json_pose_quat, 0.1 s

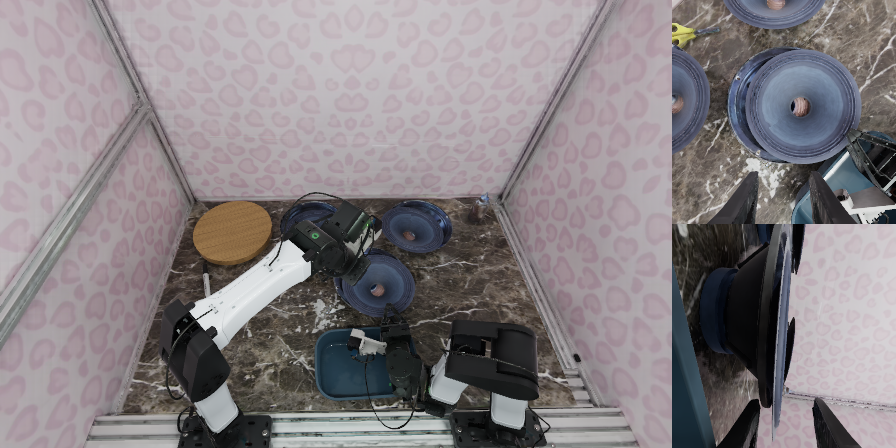R 250 -82 102, 99 6 -11, 10 9 99, 36. L 307 8 234, 36 -36 -86, -70 -72 0, 38. Camera -118 65 906, 64 -1 -77, -2 -100 0
{"right": {"position": [0.250, -0.082, 0.102], "rotation": [0.478, 0.487, 0.563, 0.465], "gripper": 0.036}, "left": {"position": [0.307, 0.008, 0.234], "rotation": [0.101, 0.894, -0.363, 0.243], "gripper": 0.038}}

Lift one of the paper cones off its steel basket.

{"right": {"position": [0.250, -0.080, 0.104], "rotation": [0.470, 0.487, 0.564, 0.472]}, "left": {"rotation": [0.101, 0.894, -0.363, 0.244]}}
